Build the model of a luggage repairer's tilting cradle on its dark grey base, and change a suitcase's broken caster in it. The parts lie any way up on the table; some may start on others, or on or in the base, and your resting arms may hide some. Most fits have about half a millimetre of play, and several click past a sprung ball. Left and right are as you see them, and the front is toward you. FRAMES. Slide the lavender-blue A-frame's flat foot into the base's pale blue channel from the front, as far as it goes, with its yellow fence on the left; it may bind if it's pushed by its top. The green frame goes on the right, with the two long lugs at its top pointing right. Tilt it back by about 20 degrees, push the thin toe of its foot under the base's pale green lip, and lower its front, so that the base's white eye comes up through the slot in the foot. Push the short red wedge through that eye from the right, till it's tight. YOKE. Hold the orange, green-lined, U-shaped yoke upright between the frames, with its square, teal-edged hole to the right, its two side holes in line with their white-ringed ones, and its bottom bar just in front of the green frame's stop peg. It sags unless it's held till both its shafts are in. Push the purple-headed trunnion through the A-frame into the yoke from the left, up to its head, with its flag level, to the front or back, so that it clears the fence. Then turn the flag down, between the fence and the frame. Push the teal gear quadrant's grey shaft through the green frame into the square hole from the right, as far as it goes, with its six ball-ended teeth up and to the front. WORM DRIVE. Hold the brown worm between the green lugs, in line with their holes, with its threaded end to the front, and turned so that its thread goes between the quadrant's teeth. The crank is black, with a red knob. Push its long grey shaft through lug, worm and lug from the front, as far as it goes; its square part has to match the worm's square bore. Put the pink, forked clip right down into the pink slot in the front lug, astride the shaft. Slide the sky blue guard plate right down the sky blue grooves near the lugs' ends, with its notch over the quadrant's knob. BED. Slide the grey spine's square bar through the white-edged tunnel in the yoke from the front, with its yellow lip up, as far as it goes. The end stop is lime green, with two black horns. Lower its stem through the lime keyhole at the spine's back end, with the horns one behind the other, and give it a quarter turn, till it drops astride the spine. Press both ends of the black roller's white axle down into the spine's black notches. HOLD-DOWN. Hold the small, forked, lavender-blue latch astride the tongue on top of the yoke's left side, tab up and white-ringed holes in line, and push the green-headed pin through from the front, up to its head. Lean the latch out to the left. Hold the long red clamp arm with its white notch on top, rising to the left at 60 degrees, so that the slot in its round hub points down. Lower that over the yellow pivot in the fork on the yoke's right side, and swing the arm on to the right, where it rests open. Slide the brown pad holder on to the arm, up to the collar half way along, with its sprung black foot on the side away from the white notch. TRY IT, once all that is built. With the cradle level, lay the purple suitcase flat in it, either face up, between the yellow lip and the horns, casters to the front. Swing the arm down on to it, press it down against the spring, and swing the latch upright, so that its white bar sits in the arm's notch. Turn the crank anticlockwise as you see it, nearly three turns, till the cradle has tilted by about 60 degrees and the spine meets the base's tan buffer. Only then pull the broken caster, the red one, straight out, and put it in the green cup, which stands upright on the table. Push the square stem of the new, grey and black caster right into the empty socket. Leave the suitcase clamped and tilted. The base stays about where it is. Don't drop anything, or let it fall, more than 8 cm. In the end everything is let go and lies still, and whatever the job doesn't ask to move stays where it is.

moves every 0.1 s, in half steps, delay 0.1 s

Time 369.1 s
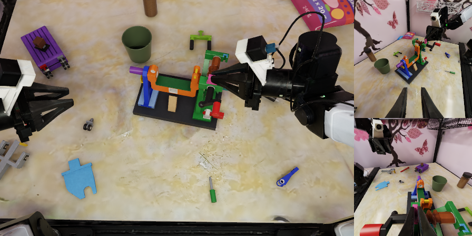C566 R522630329405518525526503596008 L454624312585528545547500412023

R505546493483502494492
R505546493483502494492
R505546493483502494492
R505546493483502494492
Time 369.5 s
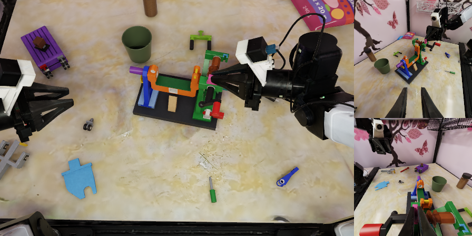C566 R522630329405517525526502597008 L454624312585528545547500412023

R503532496490502497492
R502516498496500501492
R500508498500498500492
R498502498502498500492
R498504500500498500514
R498504500500498500511
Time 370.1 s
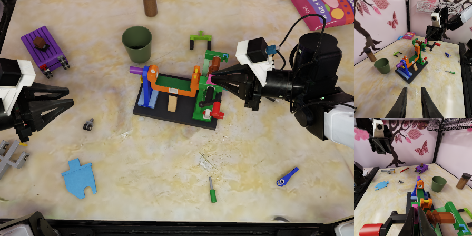C566 R522630329405517526526501597009 L454624312585528545547500412023

R498504500500498500508
hold
R500492502506500501500
R501492504506500501500
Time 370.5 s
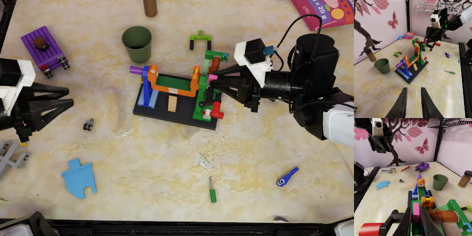C566 R522631329405518525526504597018 L454624312585528545547500412023

R501492504506500501500
R516490496504498501500
R529490490504496501500
R530490486
R534486485
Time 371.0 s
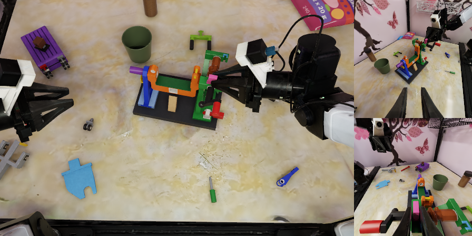C566 R523631329405518525526503597018 L454624312585528545547500412023

R528482484
R528480486502498502500
R525480489
R523480489
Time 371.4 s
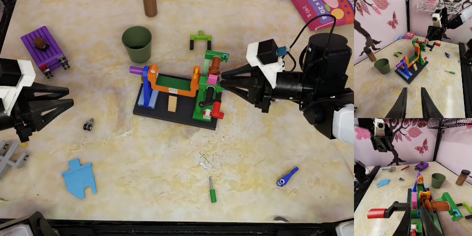C566 R528631328405519525526503597018 L454624312585528545547500412023

R523480491502498502500
R523480491504500501500
R519478493
R513478492504498503500
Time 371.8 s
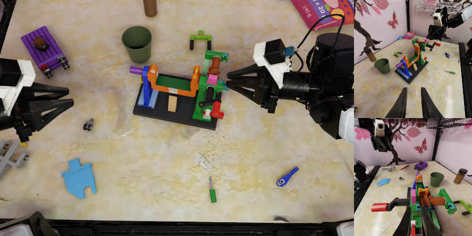C566 R530630328405519526527503596018 L454624312585528545547500412023

R507482493
R507484493
R505484495
R505486495
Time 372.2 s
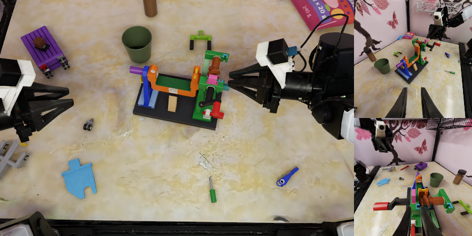C566 R531629328405518526527502596018 L454624312585528545547500412023

R505486495
R503488496
R502494498
hold
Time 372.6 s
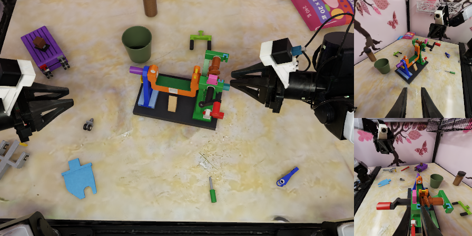C566 R532628327405517525526501597018 L454624312585528545547500412023

hold
hold
R508504501500502498500 L500516500484496502500
R516508498497502494500 L500532502468492504500
R532508496497506492500 L496558502442484507500
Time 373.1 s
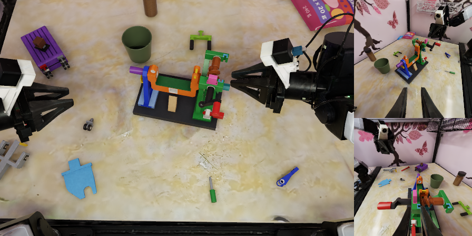C566 R532628327405517525526502597018 L454625312584529545548498412023

R540506495497506492500 L494576501425476510500
R549498492499508492500 L490590497411468513505
R553496489499508490500 L487598492402462519505
R554494483497508490500 L482602486398456523506
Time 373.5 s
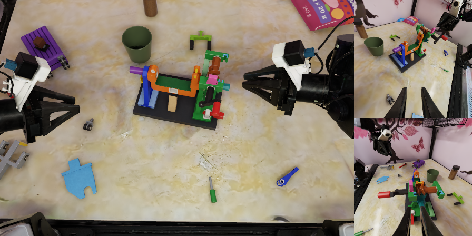C566 R540629327407522530531502595018 L454635312579547539555471422026

R554492477497508492500 L477604481399452527500
R550492469495508493500 L470598474404448535505
R548492464495508495500 L466596470406446538500
R543488460495506495500 L459590465409442546506
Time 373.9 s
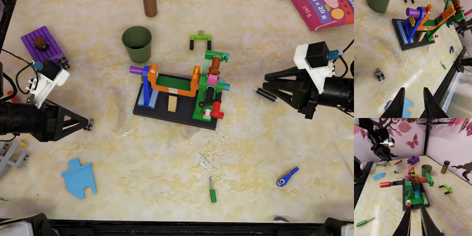C566 R550628324411526537539501592018 L453650308566571524572448455033

R539486459494506497500 L453586462414440551500
R535484455494506499500 L446578457421438559505
R532482452494506501500 L442570455426438564500
R526480452496506501500 L442560457436442565505
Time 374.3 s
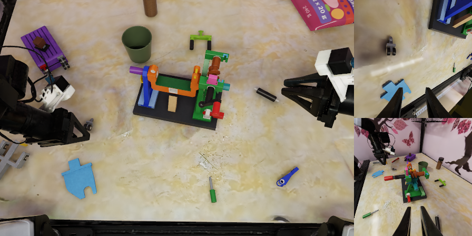C566 R558626320414529543545501589018 L448662302545589504589455497039

R523476457496504502500 L442550459446448565500
R515478464496504502500 L445536465459456560500
R510480468 L450526468467462555500
R505484475499502504500 L459516477475472544500
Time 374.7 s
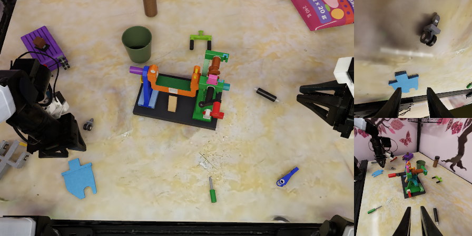C566 R563623315417531547549500587018 L443670297521597487595483526043

R504484481 L469512480480482535500
R500488488 L476506483487490524500
R497490492 L482502484490494517500
R495492495 L484500486494496513500
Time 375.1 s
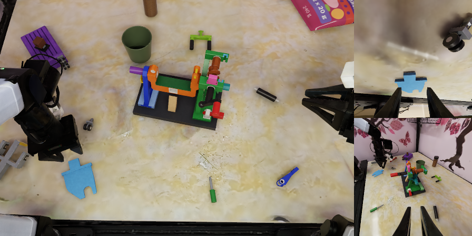C566 R564621312418531548551500586018 L440672296511598482594496535043

R496492497 L486500488493498511500
R498492496 L486500488493498511500
R498492496 L488500487493500511500
R498492498 L491500489493500509500
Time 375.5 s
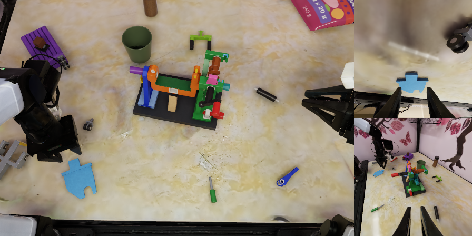C566 R564621312418530548550500587018 L439672296509598481593499536043

R498496500 L493500491495500505500
L495500495
hold
hold
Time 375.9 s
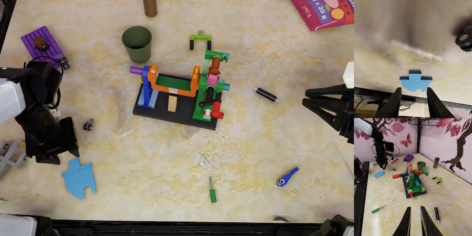C566 R563620312417529547550500587018 L438672294506597478593502536043

hold
hold
L503510508502500500500
L504520514504502499500
L504528512
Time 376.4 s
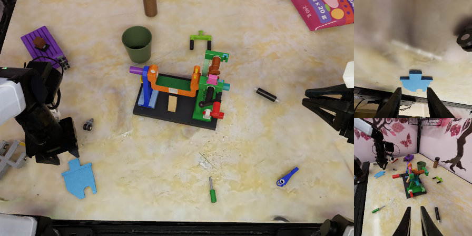C566 R563620312417529547550501587018 L438672294506597478593503536043

L505530507
L504532499
L503530496
L504528498
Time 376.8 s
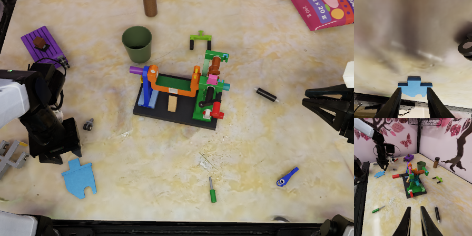C566 R563620312417529547550501587018 L439675295506598479593502536043

L503526496
L503526492500500498500
L503524490
L503520492
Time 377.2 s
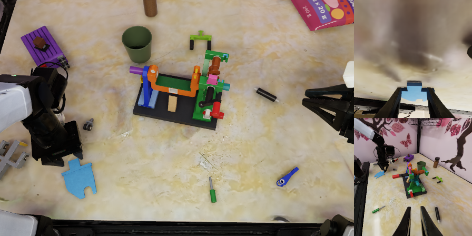C566 R563620312417529547550501587018 L439678295505598479593503535043

L503514494
L503512496
L503510496
L503510496
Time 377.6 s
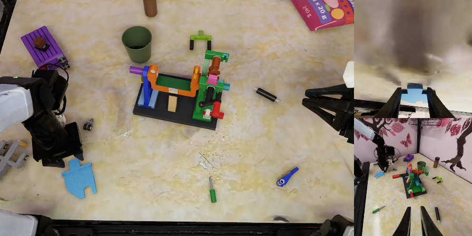C566 R563620312417529547550501587018 L439679294505598479593503535043

L503510494
L503506496
L504504498
hold
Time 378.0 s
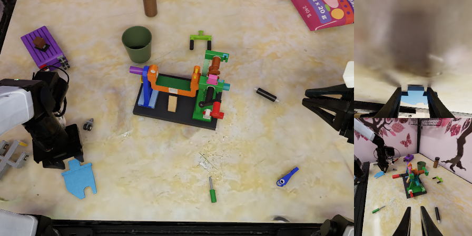C566 R563620312417529547550501587018 L439680294505598479593503535043

hold
L502500500498500500460
L502500500498500500460
L502498500498500500476
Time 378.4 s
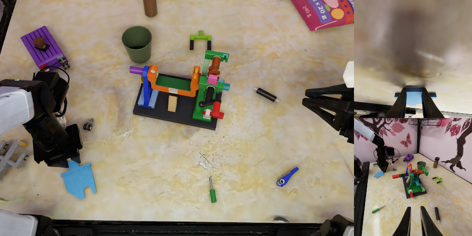C566 R563620312417529547550501587018 L439680294505598479593503535025

L502498500500500500475
L500498500500500500475
L499478492496500501490
L500456484492500501490
L499438494496500501490
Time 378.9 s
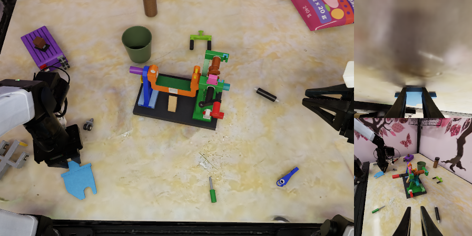C566 R563620312417529547550501587018 L439679293505597477593503535025

L501428506504500499490
L499444504506500499490
L498464498
L497480492
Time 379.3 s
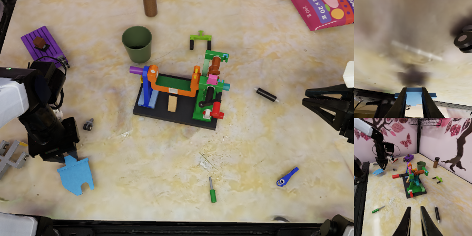C566 R563620312417529547550501587018 L439672294505597478594503535025

L498486496
L498486500
L498486500
L498488502
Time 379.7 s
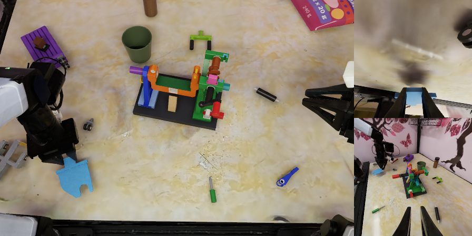C566 R563620312417529547550501587018 L439671293505597476593504535025

L499490504
L498496502
L500500502
hold
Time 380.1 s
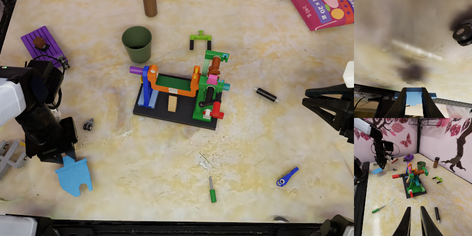C566 R563620312417529547550501587018 L439670294505597478593503535025

hold
L499486508506500499490
L500470516514500498490
L502440532526500499490
L503420542536500497490
L503396542546500496490
L503382538550500496490
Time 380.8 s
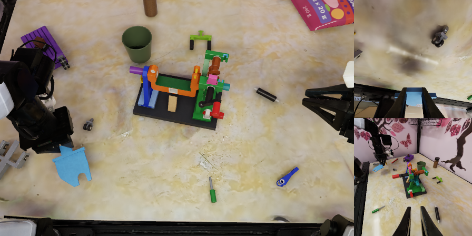C566 R563620312417529547550501587018 L440660299507600494594496535025

L501372526552500497490
R500500498 L501368520552500497490
L499370504552500497490
L499370496552500495490
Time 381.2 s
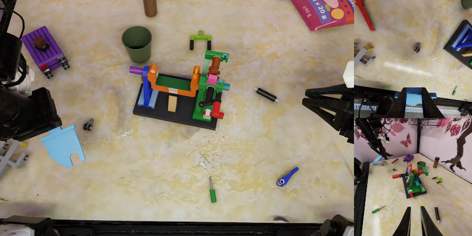C566 R563620312417529547550501587018 L440639304509597523593483532025

L507368489554508493490
L515364490558514493490
L542370513555534491490
L567376538555550489490
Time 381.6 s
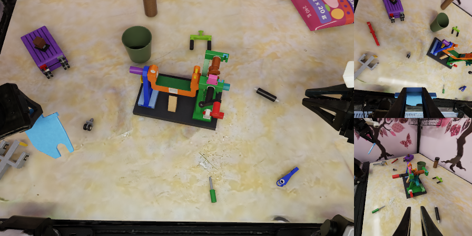C566 R563620312417529547550501587018 L441617301513585550593472523025

L594400573545566488490
L611424599537576489490
L623442613535580489490
L630448614537582489490
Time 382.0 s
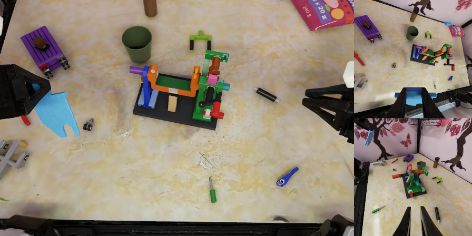C566 R563620312417529547550501587018 L453603307533575557593466490025

L634448604543582486490
L637438595548584482490
L642442589552584479490
L646452584552586477490
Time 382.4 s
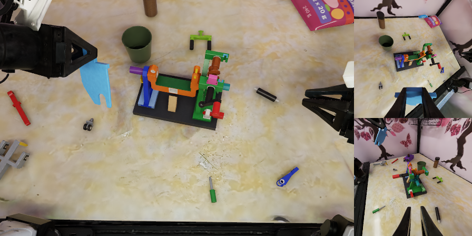C566 R563620312417529547550501587018 L471600321557568546581464453025

L651462573553586475490
L652464565557586471490
R500500498 L652470553558588466490
L653472545560588462490
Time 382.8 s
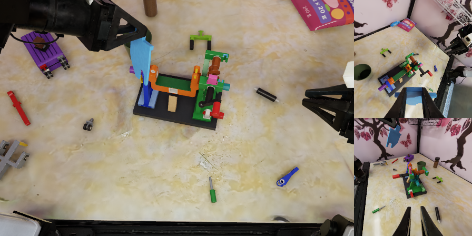C566 R563620312417529547550501587018 L492600330578556528552467421025

L651482533563588458490
L650492523563588454490
R502502500500502500500 L646506509562586452490
L642514506560584448490
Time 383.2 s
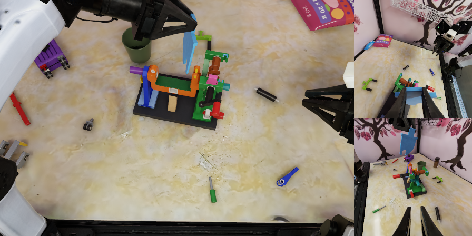C566 R563620311417529547550501587018 L514602335592540503512480403025

L599528503545558460490
R502504502 L557538505531536472490
R502506502 L522530501520518481490
R502506502 L511524505514510484490
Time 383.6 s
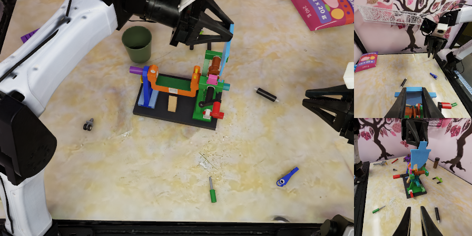C566 R563620311417529548550500587018 L529609335594529483484495401025

R500504500 L508524503511508489490
L506514501509508489490
L506498501509508489490
L506494499509508489490
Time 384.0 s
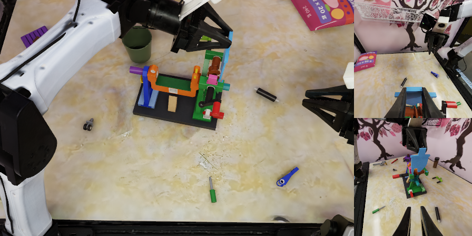C566 R563620311417529548550501586018 L530614335594528482483495402025

L504496499509508489490
L504496499509506489490
L504496499509506491490
L504494499507506491490
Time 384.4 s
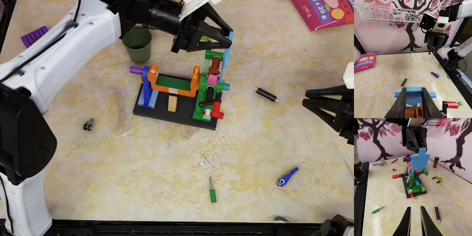C566 R563620311417529548551501586018 L530615335595527482482496402025

L504488499509506491490
L504490499507504493490
L502496502503502496490
hold
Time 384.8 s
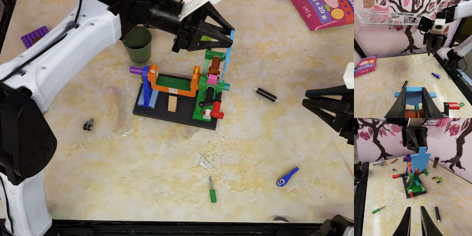C566 R563620311417529548551501586018 L530613335595524481480500402025

hold
hold
hold
hold
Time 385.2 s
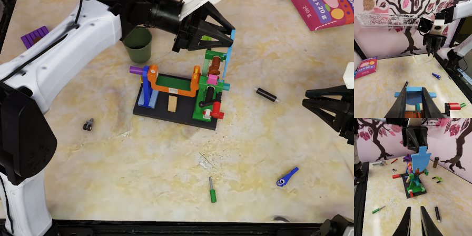C566 R563620311417529548551501586018 L531613335595523480479501402025

hold
L494506503
L493510507500498502490
L491512507
L493508507
L493508505
L495504505
